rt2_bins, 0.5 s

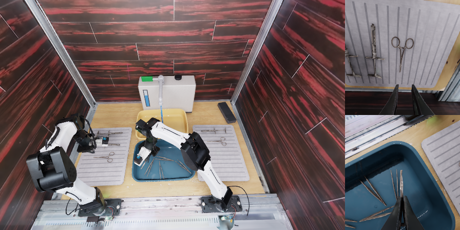R 215 82 97, -38 28 -88, 50 86 6, 7. L 267 383 121, -3 -4 -100, -99 -10 4, 24. Camera -125 -57 894, 63 -1 -77, -3 -100 0

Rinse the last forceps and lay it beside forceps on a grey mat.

0 175 95 133 146 105 67 255 113 90 130 132 130 196 190
